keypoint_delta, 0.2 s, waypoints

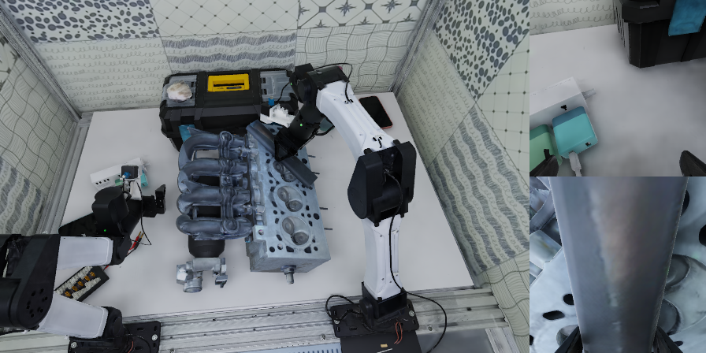R 43 672 494, -40 91 -7, 56 30 77, 50. L -341 760 440, 4 43 90, 100 5 -7, 88. Camera 826, -1 85 53, 100 1 0

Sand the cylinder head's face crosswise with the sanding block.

R503499510526513532478487466 L500500500
